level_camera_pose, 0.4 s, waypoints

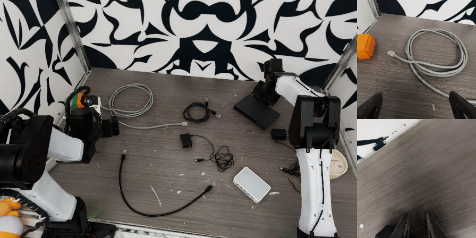R 362 706 710, 10 85 52, 81 23 -53, 26. L -274 656 546, 4 47 88, 100 -7 -1, 91. Camera 723, 0 77 64, 100 0 0
R591676428510585552581523447026 L431664387504547588600493499091

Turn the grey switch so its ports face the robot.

R576676414506594534590509458027
